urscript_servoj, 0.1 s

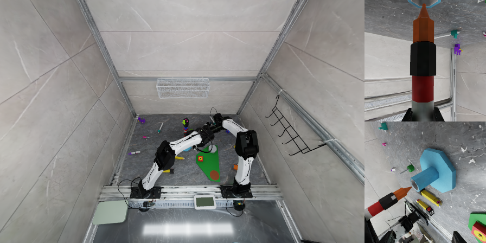R joints 10 119 93 -59 -55 26, 383 -100 141, -9 81 -58, -27 -58 -77, 61. L joints -56 128 118 -83 -61 87, 359 29 199, 71 50 -50, -58 81 0, 20. Camera -122 65 910, 65 -1 -76, -1 -100 0
servoj([0.1756, 2.0732, 1.6152, -1.0214, -0.9516, 0.4464]) # right
rq_move(93) # right
servoj([-0.9836, 2.2290, 2.0606, -1.4488, -1.0593, 1.5136]) # left
rq_move(202) # left

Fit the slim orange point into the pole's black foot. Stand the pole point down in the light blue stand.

servoj([0.1756, 2.0732, 1.6152, -1.0231, -0.9516, 0.4464]) # right
rq_move(92) # right
servoj([-0.9847, 2.2290, 2.0596, -1.4499, -1.0597, 1.5136]) # left
rq_move(255) # left
